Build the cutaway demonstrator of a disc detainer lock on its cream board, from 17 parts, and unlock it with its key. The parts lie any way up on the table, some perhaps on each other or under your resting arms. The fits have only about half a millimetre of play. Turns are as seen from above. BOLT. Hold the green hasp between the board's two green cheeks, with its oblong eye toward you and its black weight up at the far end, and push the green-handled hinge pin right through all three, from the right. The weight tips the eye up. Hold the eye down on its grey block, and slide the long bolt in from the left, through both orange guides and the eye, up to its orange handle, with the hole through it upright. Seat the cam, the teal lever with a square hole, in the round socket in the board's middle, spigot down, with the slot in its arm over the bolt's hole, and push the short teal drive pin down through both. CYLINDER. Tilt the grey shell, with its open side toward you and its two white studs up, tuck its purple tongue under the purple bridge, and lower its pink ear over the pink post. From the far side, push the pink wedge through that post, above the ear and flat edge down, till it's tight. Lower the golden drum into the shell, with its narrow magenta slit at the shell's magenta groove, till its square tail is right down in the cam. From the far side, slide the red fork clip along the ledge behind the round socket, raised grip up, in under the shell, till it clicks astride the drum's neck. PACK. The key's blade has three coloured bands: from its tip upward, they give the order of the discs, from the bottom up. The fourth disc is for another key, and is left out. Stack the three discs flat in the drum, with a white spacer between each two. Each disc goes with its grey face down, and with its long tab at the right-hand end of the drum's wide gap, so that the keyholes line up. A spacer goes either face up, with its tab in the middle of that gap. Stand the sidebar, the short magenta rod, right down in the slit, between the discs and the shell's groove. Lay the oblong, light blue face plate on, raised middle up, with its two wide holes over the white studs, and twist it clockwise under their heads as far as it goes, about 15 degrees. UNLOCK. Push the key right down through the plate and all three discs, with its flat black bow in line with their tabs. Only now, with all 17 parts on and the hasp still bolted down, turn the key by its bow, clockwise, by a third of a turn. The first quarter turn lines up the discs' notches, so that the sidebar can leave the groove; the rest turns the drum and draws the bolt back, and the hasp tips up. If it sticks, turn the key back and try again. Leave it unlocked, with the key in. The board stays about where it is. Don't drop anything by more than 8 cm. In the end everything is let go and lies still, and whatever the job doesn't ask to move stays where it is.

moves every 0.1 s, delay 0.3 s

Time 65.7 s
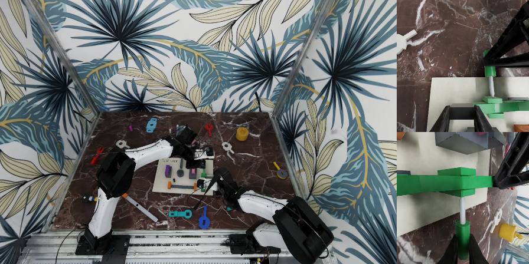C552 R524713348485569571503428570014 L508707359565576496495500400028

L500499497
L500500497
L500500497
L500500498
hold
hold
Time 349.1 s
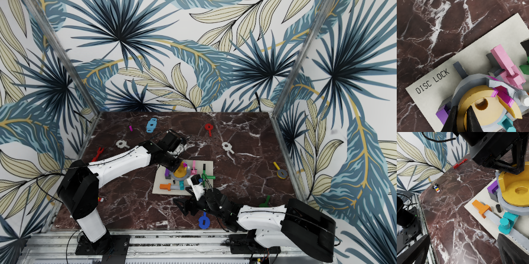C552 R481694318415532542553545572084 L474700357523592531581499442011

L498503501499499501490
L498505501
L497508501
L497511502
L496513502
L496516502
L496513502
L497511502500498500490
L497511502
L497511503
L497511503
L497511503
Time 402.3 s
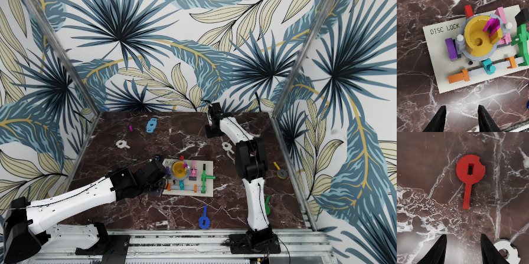C552 R519707408489591539598502522043 L460689328520588543595493470038

R497495519509506501494 L502494503506501497500
R497497520510508501494 L503493504506501497500
R497498521510509501500 L504492505506501498500
R497499518509507501500 L504493505506501498500
R497500514507505500500 L504493505506501498500
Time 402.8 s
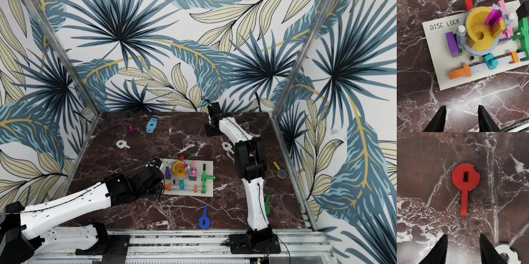C552 R519707411491590543599502516039 L458691325522587544595492469038

R497499512507503500500 L504493505506501498500
R497498510506502499500 L503493504505501498500
R497499510506501499500 L502495503503501499500
R497500508505501499500 L501498502
R497501507504501500500
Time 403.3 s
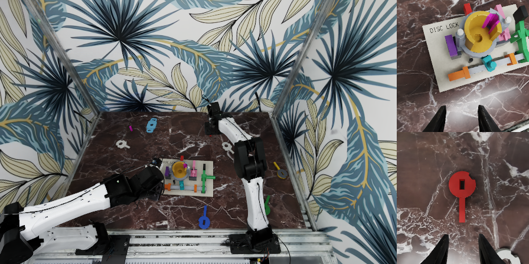C552 R519707413493588547599502511037 L459690326523585547595492468038

R498501505
R500501503
hold
hold
hold
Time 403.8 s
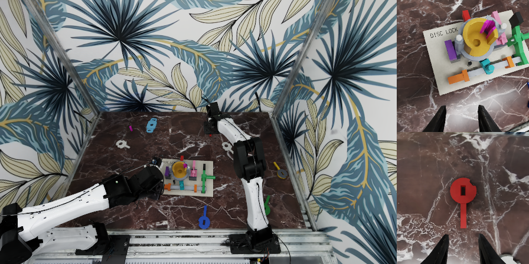C552 R518706415494586551600501510037 L459689327524584548594492468038

hold
R504506497498501499506
R508511495497501499506
R508523499497501499500
R507530503
R504530508
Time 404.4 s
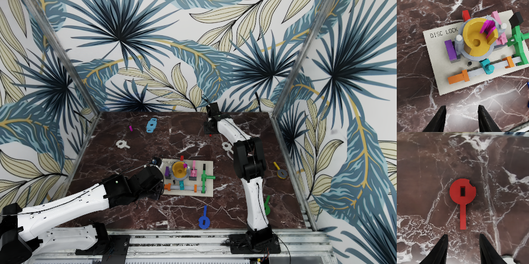C552 R518707415494586551600501509041 L459689327524584548594492467038

R503524507
R502510513503501501500
R502499516505501501500
R502494517505501501500
R502493517504501501500
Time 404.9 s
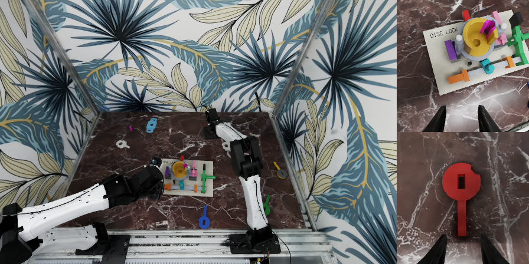C552 R519719415495588548600500509043 L459689327524584548594492467038

R503494516504501501500
R503497514503501501500
R504498511
R502497508
R500497504501500500500
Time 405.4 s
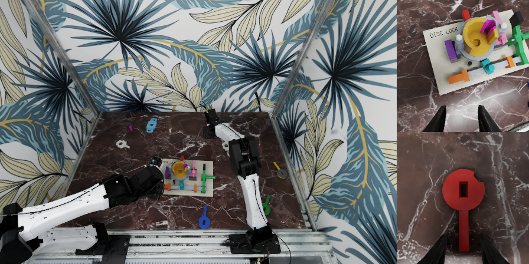C552 R517721418495587550600500509043 L459689327524584548594492467038

R500497503
R501497503
R504497504
R504497504
R504497504
R503497504
R502497503
R501497502
R501497501
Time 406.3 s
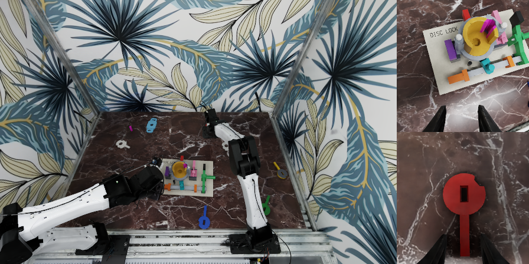C552 R517721419495586551600501509043 L459689327524584548594492467038

R501497501
hold
hold
hold
hold
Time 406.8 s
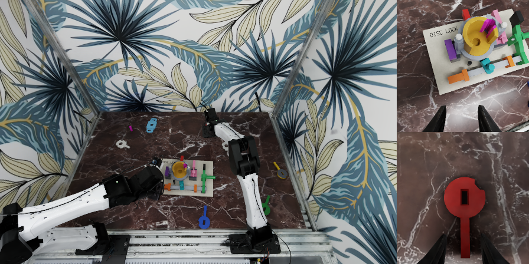C552 R517720420495586551600501509043 L459689327524584548594492467038

hold
R501500499499499500460
R500501498499499501460
R500501498499499501480
R499501498499499501491
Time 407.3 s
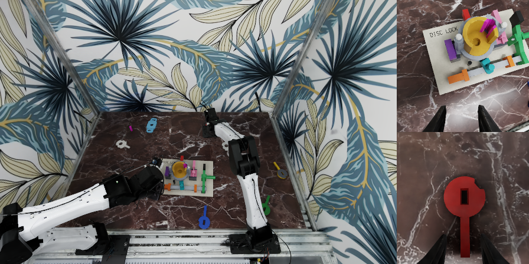C552 R517720420495586551600501509032 L459689327524584548594492467038

R499501498499499501491
R498501498499499501491
R497486496
R495471493499498501491
R493460492
R484457483498494501491
R477454475498491502491
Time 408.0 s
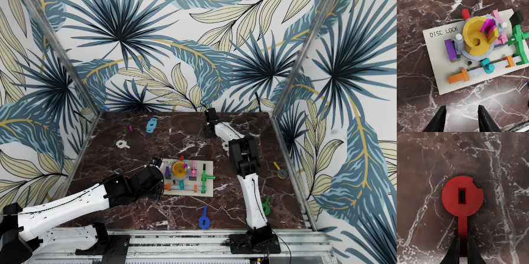C552 R518720419495587549600500509010 L459689327524584548594492467038

R472454469498489503491
R465456464499487504491
R464463460498486504491
R466470457496486504491
R475478468497489503491
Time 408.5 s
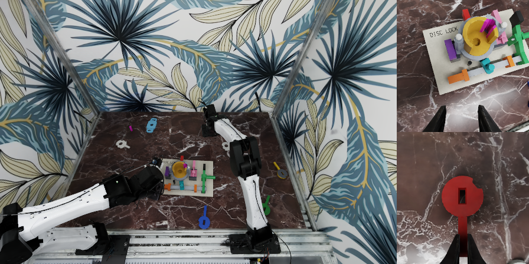C552 R515712413494590544599500513010 L459689327524584548594492467038

R477478467498489503490
R477477463498488503490
R473473456497487503490
R476473467499489504490
R477473466499489504490
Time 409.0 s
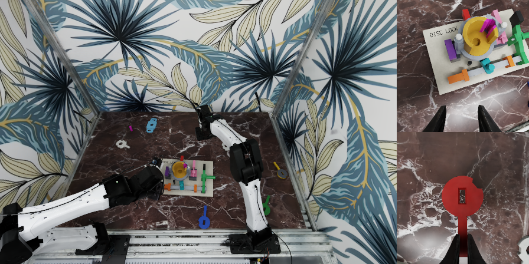C552 R506706401487592537597503526011 L459689327524584548594492467038

R480476461498489504490
R479477453496487503490
R481478462498489503490
R481477462498489504490
R484479459497488504490
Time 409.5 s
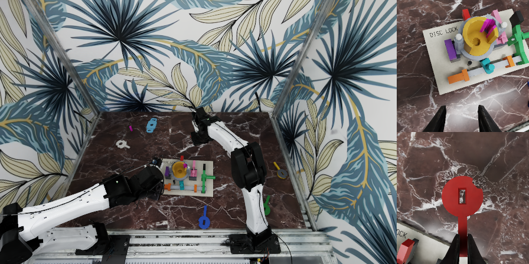C552 R499701389482593531593506536011 L459689327524584548594492467038

R484480451496487503490
R485481460497489503490
R486480459497489504490
R488481456497488504490
R489482448496487503490
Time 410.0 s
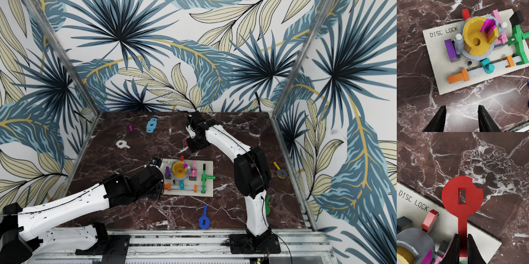C552 R494697376477594524588510546011 L459689327524584548594492467038

R489483458497489503490
R489482458497489504490
R492485455496489504490
R494486448495487503490
R494485457496489504490
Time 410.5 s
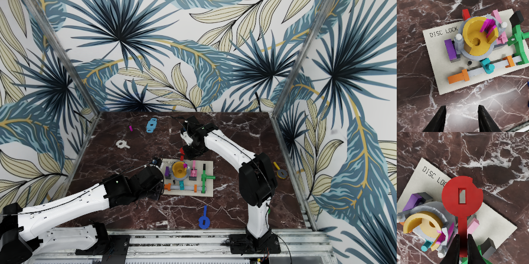C552 R491692363473595517582513555011 L459689327524584548594492467038

R494484462497489504490
R495486466498490504490
R495488465498490504490
R494487466498491504490
R495488473499493504490
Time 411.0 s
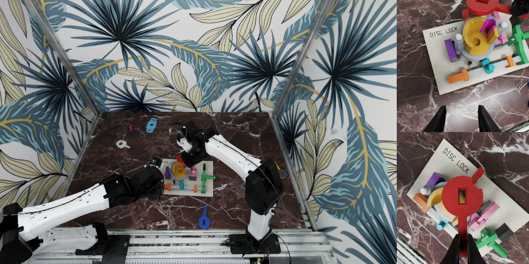C552 R489689351471595511576517563011 L459689327524584548594492467038

R497494482499495503490
R498500487499496503490
R499503490499497503490
R498503492500497503490
R496502495501497504490
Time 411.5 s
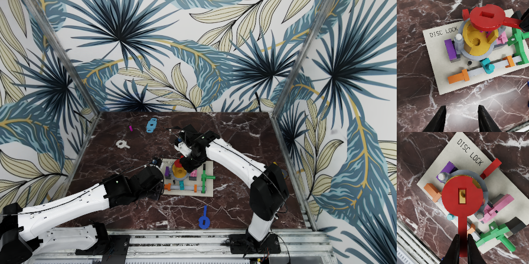C552 R488688344469595508572518567011 L459689327524584548594492467038

R496502496501497504490
R496500496501497504490
R496498495500497504490
R496497494500497504490
R496497494500497503490
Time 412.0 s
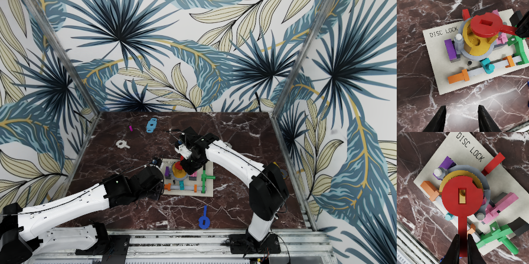C552 R488691344469595507572518567011 L459689327524584548594492467038

R497497493500497503490
R497497494500497503490
R498497495500498503490
R498495497
R498494498
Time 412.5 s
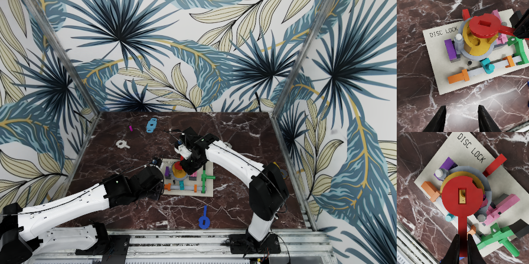C552 R488691343469595506571519568011 L459689327524584548594492467038

R499496499
hold
hold
hold
hold
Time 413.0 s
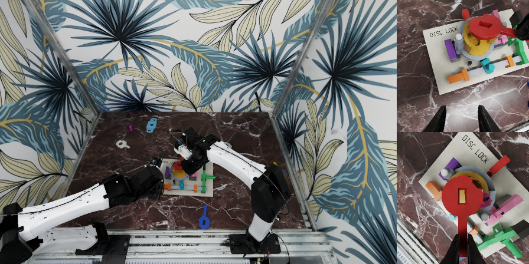C552 R488690343466594506570521569011 L459689327524584548594492467038

hold
R500497499501500499490
R499493498503501500490
R498497498504502501490
R497502498505505502490
R499509502503505500490
R501511506502505499490
R501509509501504498490
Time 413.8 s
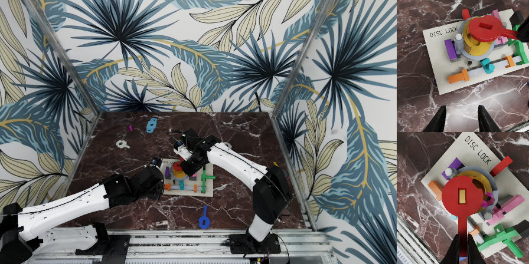C552 R487690341465593508569521570011 L459689327524584548594492467038

R502511509501504498490
R504512508500504497490
R504512507499503497490
R503510506499503497490
R502511507500503497490
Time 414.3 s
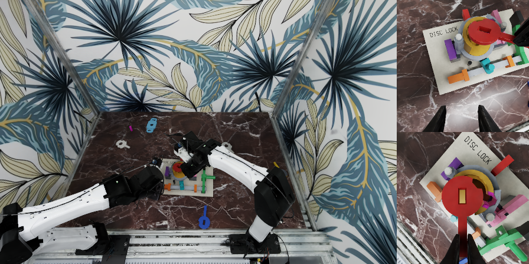C552 R487692341464593510570520569011 L459689327524584548594492467038

R502512509502503497490
R501512507501503498490
R501511505500502498490
R501508505
R501507505499502499490
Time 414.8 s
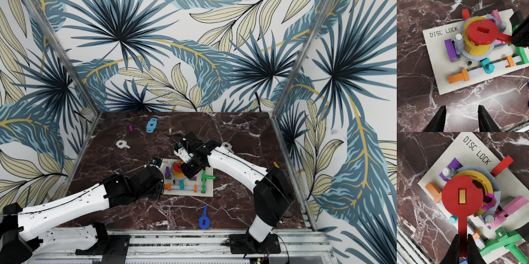C552 R487693341464593511570519569011 L459689327524584548594492467038

R501508505499503498490
R501508504499502498490
R501508504499502498490
R502507504
R502504503
R502503503
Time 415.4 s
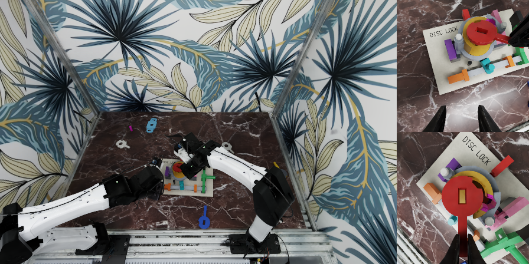C552 R487694342464593511570519569011 L459689327524584548594492467038

R501502502
hold
hold
R500497500
R500497501
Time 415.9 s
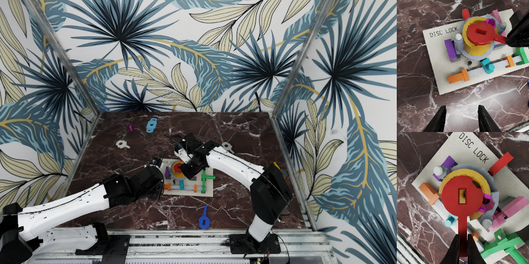C552 R487696342466593511571518568011 L459689327524584548594492467038

R500497500
R500497500
R500498500
R500498500
R500498500
R500498500
R500498500
R500498500
R500498500
R500498500
R500498500
R500498500
R498495499
R497493498501500502490
R497493498
R496497500504500502490
R495501503507501501490
R496505503507501500490
R497508501507500500490
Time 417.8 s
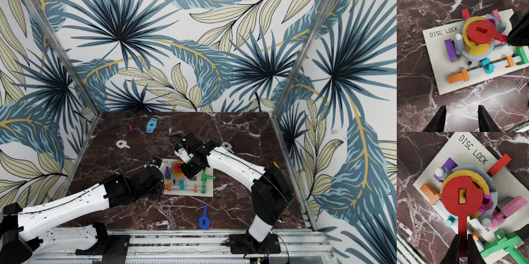C552 R487694343465593512571518568011 L459689327524584548594492467038

R497510500507500499490
R498509499505500499490
R498509499505500499490
R498510499506500499490
R499511498506501499490
